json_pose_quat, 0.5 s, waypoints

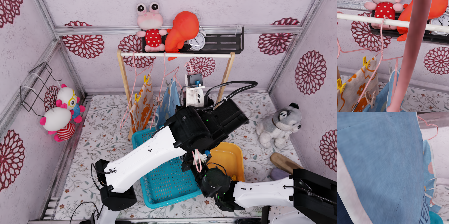R 247 -9 248, 93 37 7, 37 -91 -16, 20. L 288 2 458, 96 21 -17, 21 -98 1, 4. Camera -130 61 886, 64 -1 -77, -2 -100 -1
{"right": {"position": [0.247, -0.009, 0.248], "rotation": [0.194, -0.677, -0.074, -0.707], "gripper": 0.020}, "left": {"position": [0.288, 0.002, 0.458], "rotation": [0.065, -0.762, -0.083, -0.639], "gripper": 0.004}}

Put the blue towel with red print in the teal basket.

{"right": {"position": [0.247, -0.010, 0.263], "rotation": [0.207, -0.666, 0.032, -0.716], "gripper": 0.000}, "left": {"position": [0.288, 0.003, 0.458], "rotation": [0.064, -0.762, -0.080, -0.639], "gripper": 0.000}}
